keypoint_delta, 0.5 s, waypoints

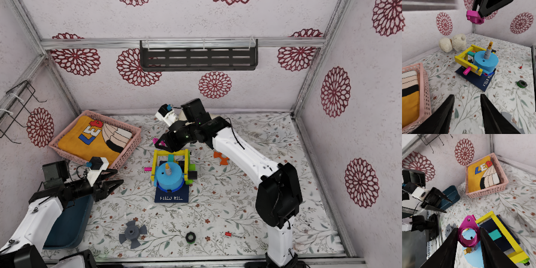R -139 631 495, -83 55 13, 39 40 83, 35. L -300 718 409, 74 38 55, 60 0 -80, 44. Camera 900, 0 76 65, 100 0 0

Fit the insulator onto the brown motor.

R482499485555568489536536483 L500498500505497494501498502
